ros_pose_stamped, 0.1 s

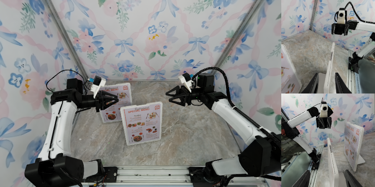R 303 -75 335, -10 99 -5, 92 8 -37, 59. L 279 197 347, 26 -94 -21, -87 -32 36, 29. Camera -51 74 797, 63 0 -78, 0 -100 0
right_pose: {position: {x: 0.3031, y: -0.0753, z: 0.3347}, orientation: {x: -0.579, y: -0.436, z: -0.355, w: 0.590}}
right_gripper: {position: 0.0589}
left_pose: {position: {x: 0.2792, y: 0.1972, z: 0.3468}, orientation: {x: 0.697, y: -0.345, z: 0.420, w: 0.468}}
left_gripper: {position: 0.0287}

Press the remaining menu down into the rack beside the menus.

right_pose: {position: {x: 0.3033, y: -0.0752, z: 0.3350}, orientation: {x: -0.579, y: -0.436, z: -0.356, w: 0.590}}
right_gripper: {position: 0.0595}
left_pose: {position: {x: 0.2752, y: 0.1982, z: 0.3534}, orientation: {x: 0.695, y: -0.340, z: 0.427, w: 0.469}}
left_gripper: {position: 0.0299}
